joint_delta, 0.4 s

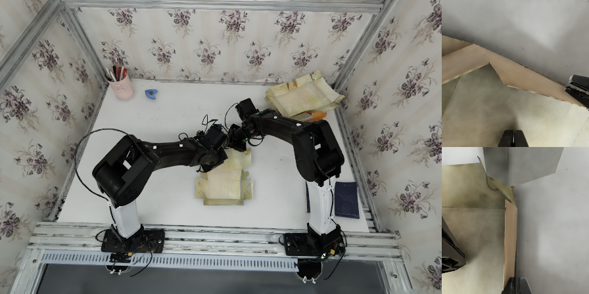R joints 28 124 85 -33 -31 -55, 364 -2 31, 1 59 -81, 100 -1 0, 2. L joints -43 107 60 -16 1 -69, 307 22 17, 34 -31 -89, 37 -83 43, 0. Camera -118 15 832, 51 0 -86, 2 -100 1

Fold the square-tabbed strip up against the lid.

R501497500503490505498 L543400538357539560500
